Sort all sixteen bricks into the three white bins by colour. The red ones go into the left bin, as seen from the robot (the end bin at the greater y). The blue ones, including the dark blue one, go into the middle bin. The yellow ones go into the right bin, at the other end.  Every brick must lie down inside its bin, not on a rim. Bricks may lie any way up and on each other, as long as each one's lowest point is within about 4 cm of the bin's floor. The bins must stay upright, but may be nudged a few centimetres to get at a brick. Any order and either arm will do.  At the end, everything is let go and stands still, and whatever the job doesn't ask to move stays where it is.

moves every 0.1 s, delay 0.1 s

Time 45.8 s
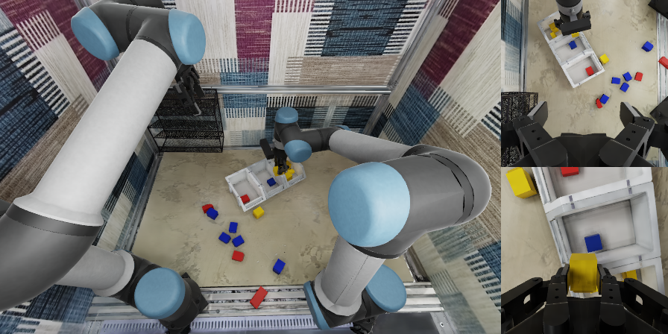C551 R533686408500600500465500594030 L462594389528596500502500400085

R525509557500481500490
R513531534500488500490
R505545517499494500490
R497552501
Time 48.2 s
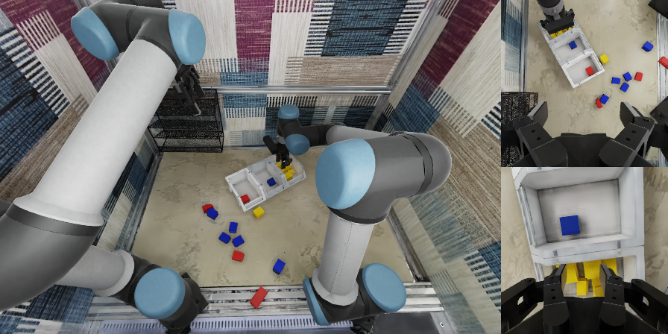C551 R533695413500600499468501595041 L462594389528596500502500400085

R463505431501550500521
R464510431500550500519
R464512431500550500506
R465516433500548500500
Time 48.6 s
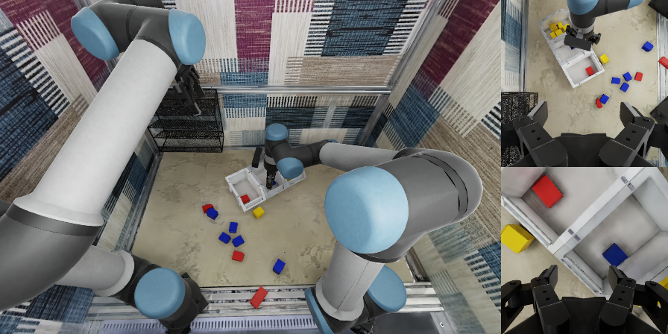C551 R519698385500600500537500593062 L462594389528596500502500400085

R466518434500547500500
R473518449500537500500
R480516462501528500500
R491509482501513500500
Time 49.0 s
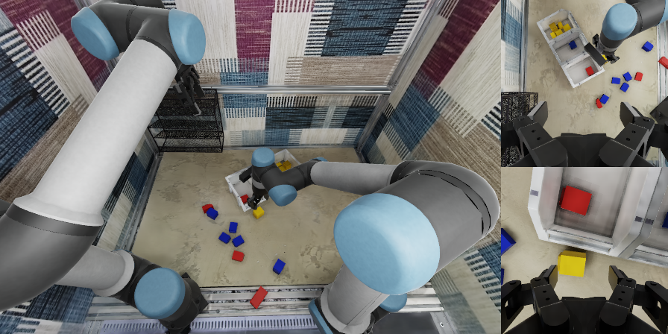C551 R509704367500600499575500567062 L462594389528596500502500400085

R496504491500505500500
hold
hold
hold
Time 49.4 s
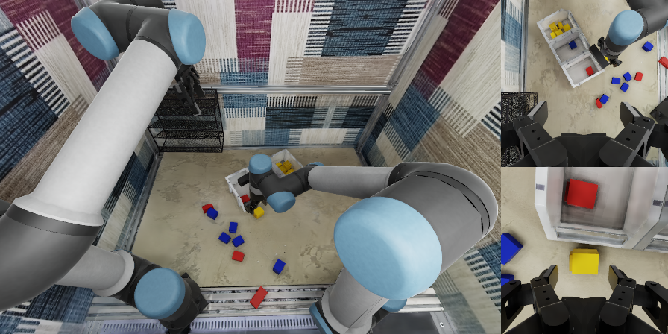C551 R507706363500600499580500561062 L462594389528596500502500400085

hold
R500510501
R500521501501501500500
R500528500
R501526500
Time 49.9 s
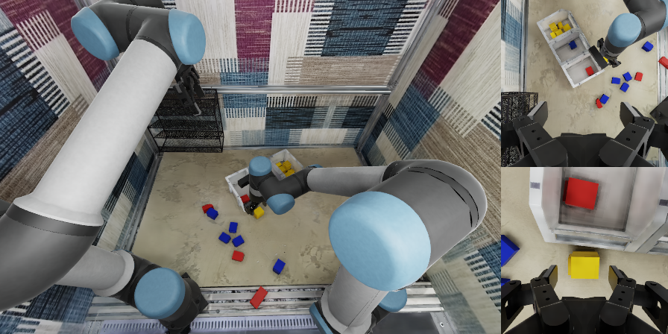C551 R507710364500600500580500560062 L462594389528596500502500400085

R501518499
R501512499
R500503499499500500460
R500499499499500500460
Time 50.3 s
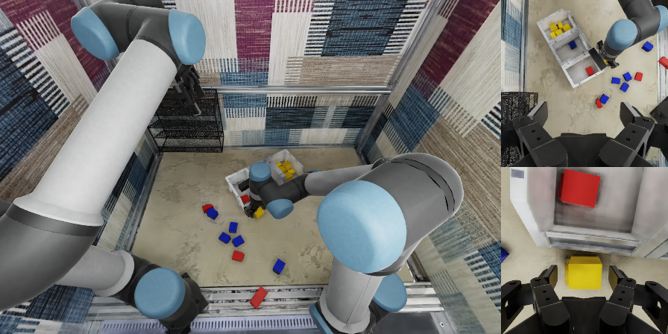C551 R507716364500600501580500560060 L462594389528596500502500400085

R500497499500500500460
R501498500500500500460
R501499501500500500460
R500500500500500500460
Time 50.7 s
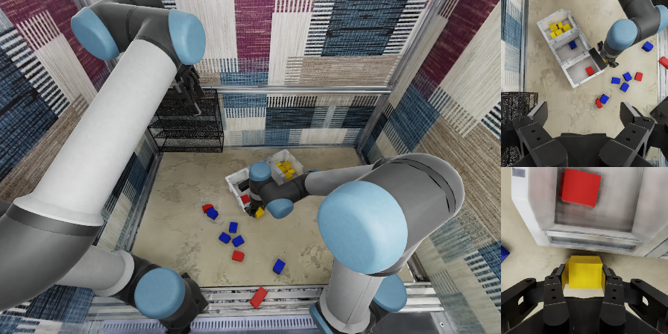C551 R507716364500600500580500560040 L462594389528596500502500400085

R499499501500501500460
R500500500
R500500500
hold
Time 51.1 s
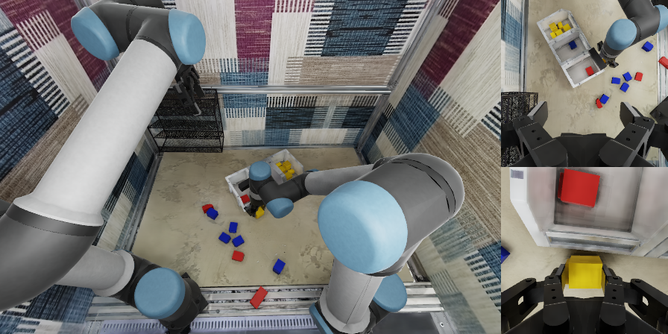C551 R507715364500600500581500559040 L462594389528596500502500400085

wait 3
R501482502500499500490
R502464503500497500490
R508445517501488500490
R514440530501480500490
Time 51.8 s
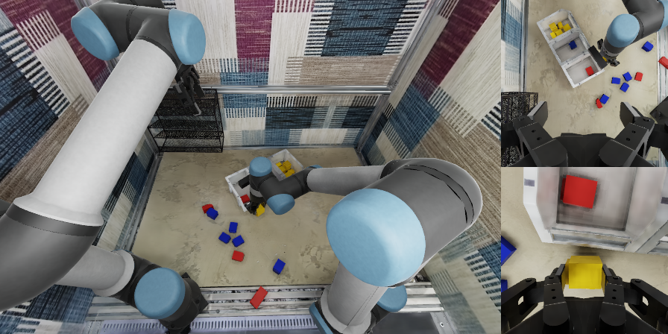C551 R508706365500600499578500563040 L462594389528596500502500400085

R523444548501469500490
R527452554500463500490
R531464562500458500490
R532470564500456500490
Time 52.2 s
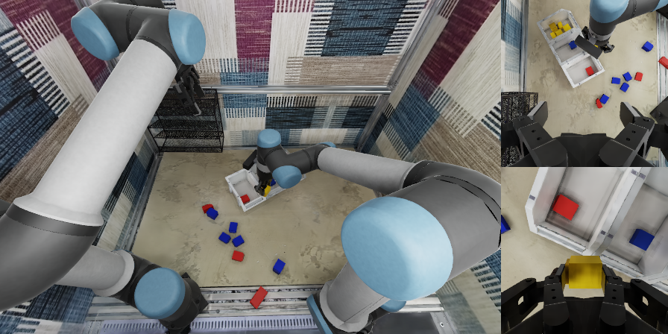C551 R517688383500600500544500590040 L462594389528596500502500400085

R534482568500454500490
R535489568500453500490
R535502568500454500490
R534511567500454500490
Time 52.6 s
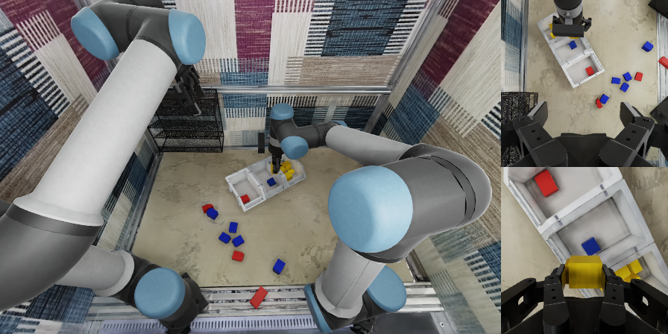C551 R528683404500600500495500600040 L462594389528596500502500400085

R528530557500462500490
R523542546500469500490
R513548525500484500490
R507545512500492500490
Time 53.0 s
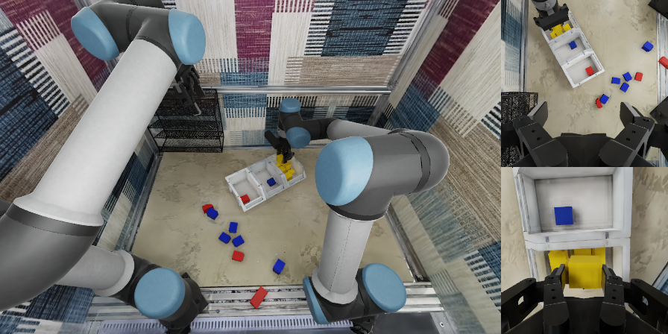C551 R537693423500600500452500588040 L462594389528596500502500400085

R501534502
R501525500
R501513500499500500514
R501508499499500500510
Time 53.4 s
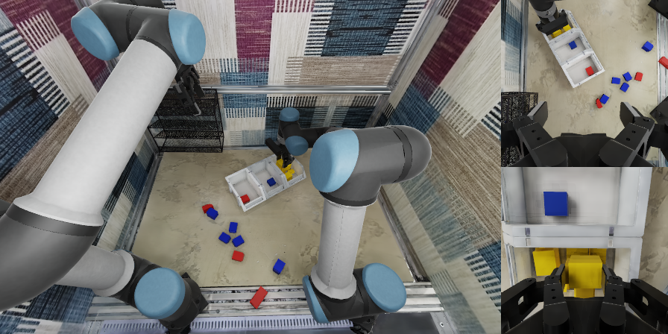C551 R538705425500600500449500586040 L462594389528596500502500400085

R501504499499500500510
R501502500
R501502500
hold
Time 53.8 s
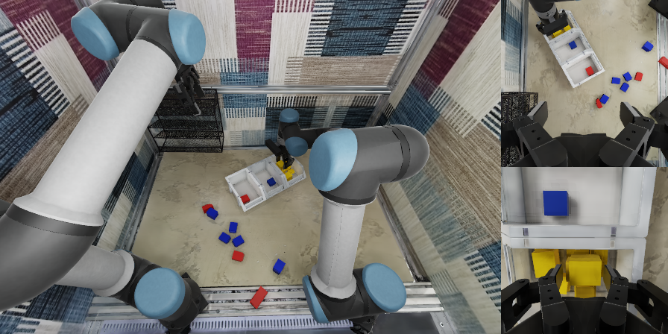C551 R538706425500600500449500586050 L462594389528596500502500400085

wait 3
R498485497500499500500
R496470494500498500500
R482461476501492500500
R469464460501486500500
R457474445501481500500
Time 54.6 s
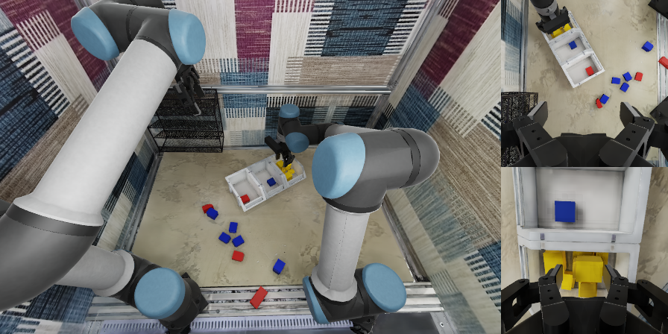C551 R533696418500600500442500581050 L462594389528596500502500400085

R455481442500480500500
R453491439500480500500
R453494439500480500500
R453499439501480500500
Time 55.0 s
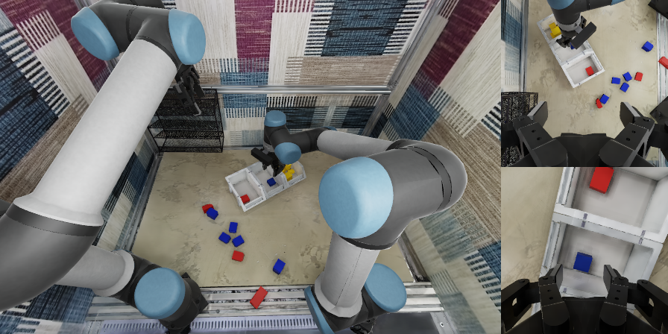C551 R517691397500600499424501565050 L462594389528596500502500400085

R454501439501479500500
R454505439501479500500
R454507439500480500500
R454510439500480500500
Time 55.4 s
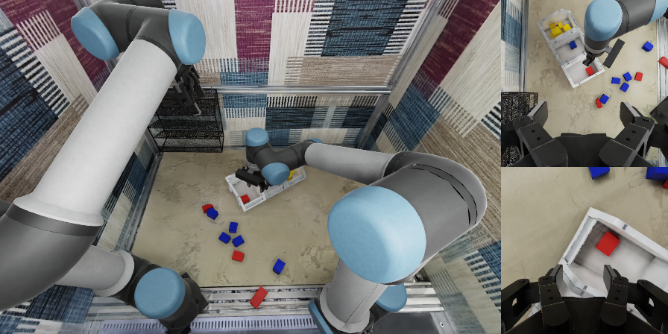C551 R500693375500600500410500543050 L462594389528596500502500400085

R455513439500480500500
R457519442501481501500
R459524445500482500500
R470527460500487500500
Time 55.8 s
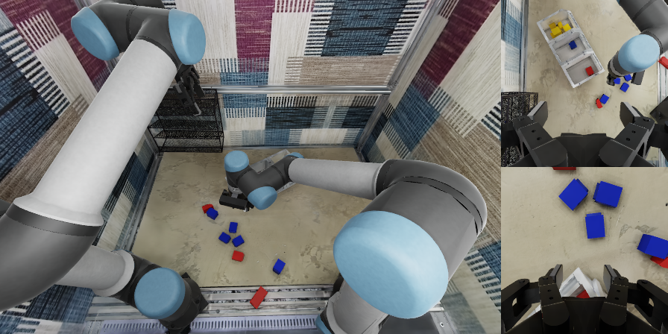C551 R485700355500600500402500521050 L462594389528596500502500400085

R480527473500491500500
R492517489500496500500
R496507495
hold
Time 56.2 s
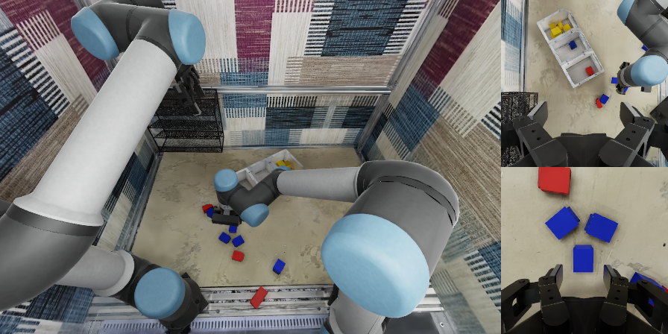C551 R480706348500600499401500513050 L462594389528596500502500400085

hold
hold
R499512500
R500526500
R500534500
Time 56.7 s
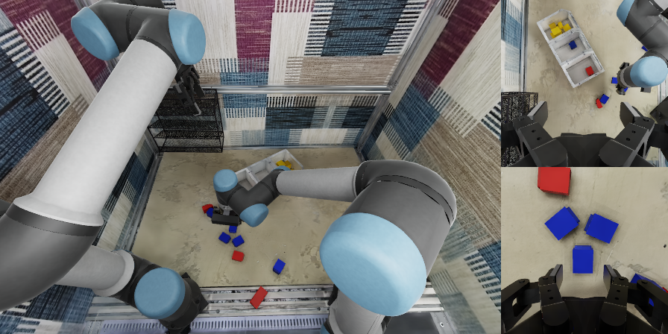C551 R480710348500600499401500513050 L462594389528596500502500400085

R501532499
R501522500
R501514499
R500503500500500500460
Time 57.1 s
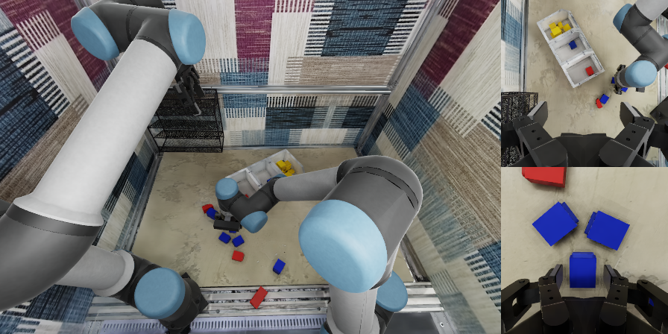C551 R480719348500600500401500513050 L462594389528596500502500400085

R501498499500500500460
R501496499500500500460
R501497500501500500469
R500499500501500500470
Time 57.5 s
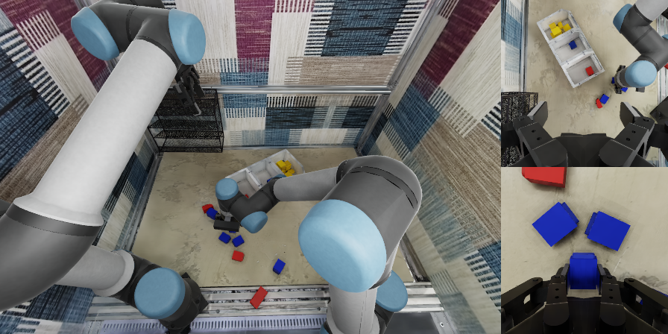C551 R480719348500600499401500513030 L462594389528596500502500400085

R500499500500500500470
R500499500500500500470
hold
hold
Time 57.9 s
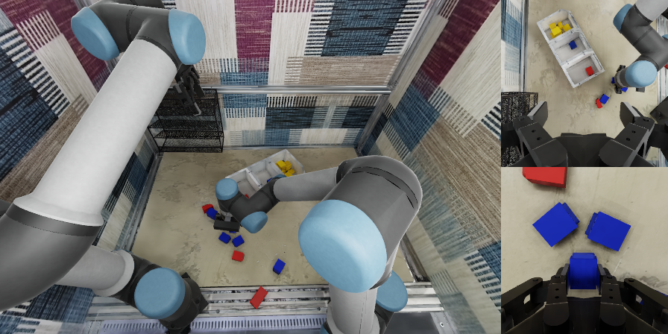C551 R480718348500600500401500513030 L462594389528596500502500400085

hold
hold
R501482501
R502464503500501501490
R509446520502508504490
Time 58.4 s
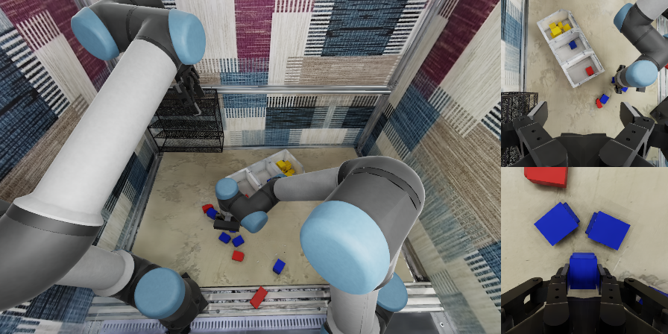C551 R480713348500600500401500513030 L462594389528596500502500400085

R516443535504514506490
R524451553506521508490
R527460560506523509490
R531473567507525511490
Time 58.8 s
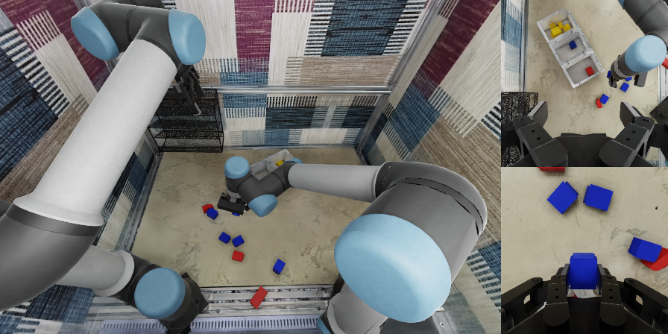C551 R486697361494600505405492530030 L462594389528596500502500400085

R533478569507526511490
R534487570507527511490
R534491571507527511490
R533498570507527511490
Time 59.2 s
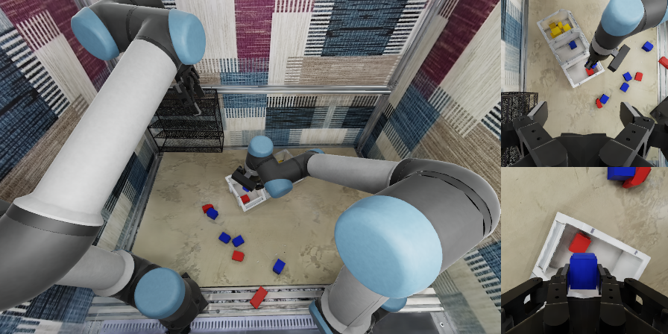C551 R498690385484597518421477557030 L462594389528596500502500400085

R532502568507526511490
R527510558506523510490
R523515549505519508490
R511530528503511505490
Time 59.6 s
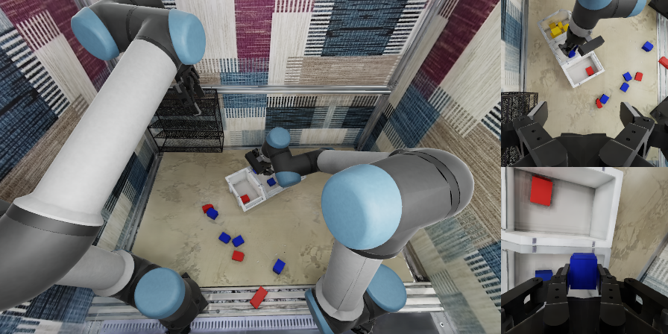C551 R510692410479592533449461576030 L462594389528596500502500400085

R504542512501505502490
R497549500
R497546498
R497536498
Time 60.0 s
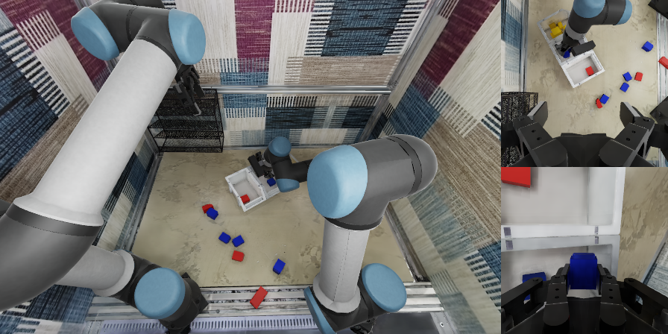C551 R510704413479591535453459578030 L462594389528596500502500400085

R498527498
R499515499499500500514
R500509498499500500510
R500504499500500500510
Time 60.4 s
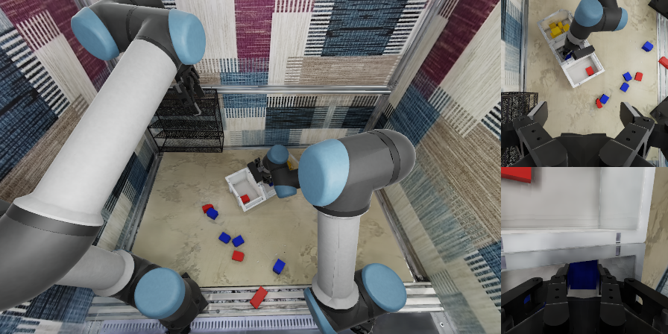C551 R509713412479591535453459578037 L462594389528596500502500400085

R500503499
R500503500
R500503499
R500502499
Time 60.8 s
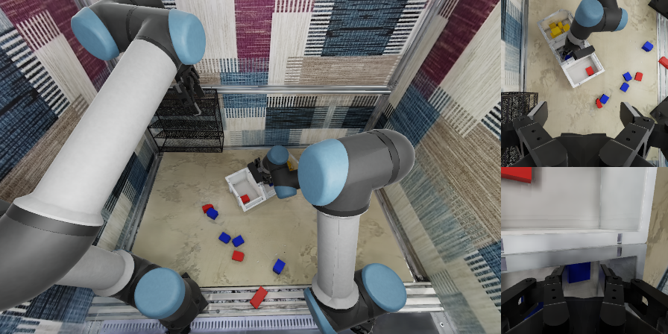C551 R509713412479591535453459578040 L462594389528596500502500400085

hold
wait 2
R500483500
R500466500
R500447498
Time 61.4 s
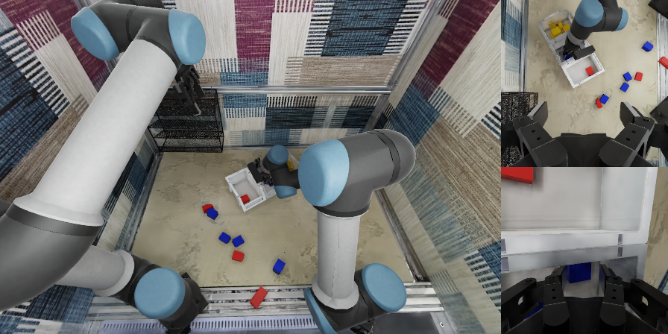C551 R510711412479591535453459578040 L462594389528596500502500400085

R499441497500500500500
R492450476497500498500
R486462456494500496500
R480483436492500495508
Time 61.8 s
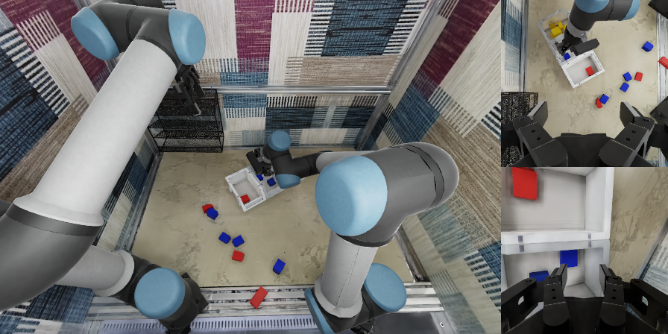C551 R507692404481593531452464580040 L462594389528596500502500400085

R480493432492501495508
R479505429491501495507
R479507429491500494500
R479511429491500494500
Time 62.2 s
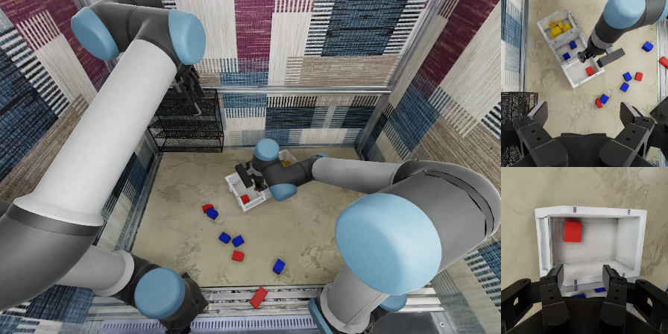C551 R500692379487597520450476584048 L462594389528596500502500400085

R479513428491500494500
R480517429491500495500
R480518429491500495500
R481520432492500495500
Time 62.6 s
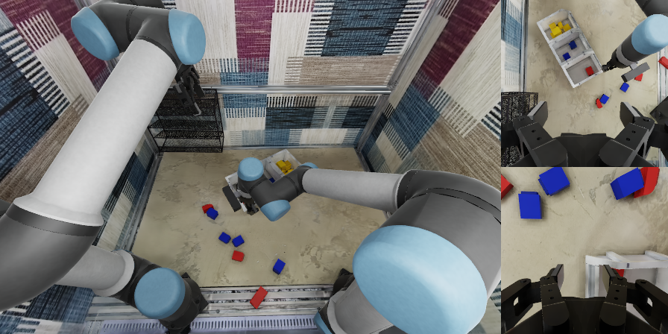C551 R493697357493599511449488585048 L462594389528596500502500400085

R481521434492500495500
R485521449494500496500
R489519462495500497500
R495511482497500498500
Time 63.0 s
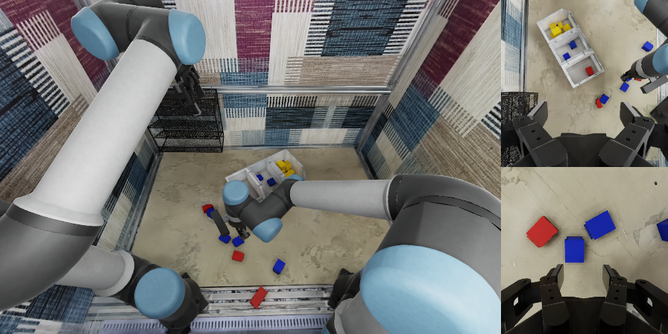C551 R487704336499600502449498586048 L462594389528596500502500400085

R498505492
hold
hold
hold
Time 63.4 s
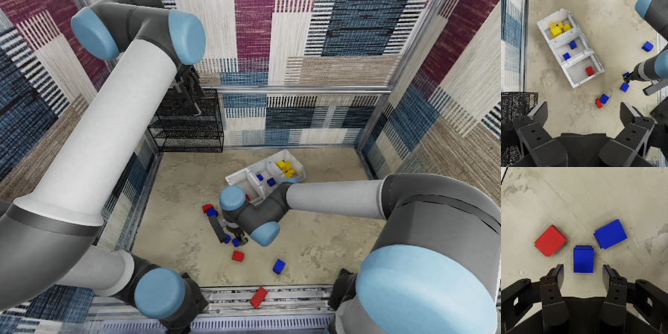C551 R486706333500600500449500586048 L462594389528596500502500400085

R500513500
R500526500
R501535500
R501532500
R501522500
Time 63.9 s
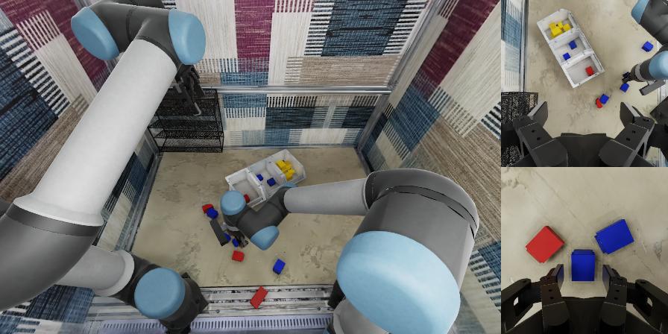C551 R486716333500600500449500586048 L462594389528596500502500400085

R500514500
R500503500500500500460
R501498500500500500460
R501496500500500500460
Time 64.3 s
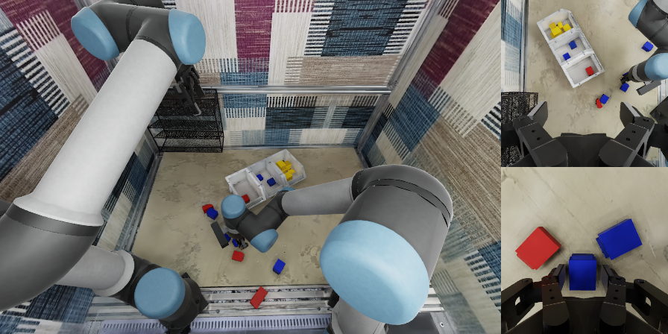C551 R486719333500600500449500586037 L462594389528596500502500400085

R501498500500500500470
R500499500500500500470
R500499500500500500470
R503484507
